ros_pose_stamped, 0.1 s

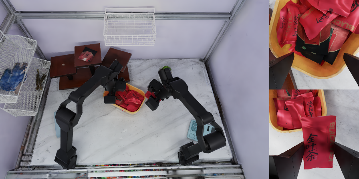R 311 -149 129, 23 35 -91, 77 -64 -5, 46. L 369 85 89, 12 -7 -99, -99 7 -12, 86. Camera -101 -14 967, 48 -3 -87, -3 -100 2
right_pose: {position: {x: 0.3111, y: -0.1488, z: 0.1295}, orientation: {x: -0.887, y: -0.410, z: -0.183, w: 0.113}}
right_gripper: {position: 0.0462}
left_pose: {position: {x: 0.3686, y: 0.0846, z: 0.0894}, orientation: {x: -0.680, y: 0.730, z: -0.063, w: 0.020}}
left_gripper: {position: 0.0857}

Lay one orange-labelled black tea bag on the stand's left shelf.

right_pose: {position: {x: 0.2989, y: -0.2081, z: 0.1281}, orientation: {x: -0.898, y: -0.398, z: -0.166, w: 0.088}}
right_gripper: {position: 0.0412}
left_pose: {position: {x: 0.3699, y: 0.0829, z: 0.0834}, orientation: {x: -0.683, y: 0.727, z: -0.064, w: 0.019}}
left_gripper: {position: 0.0860}
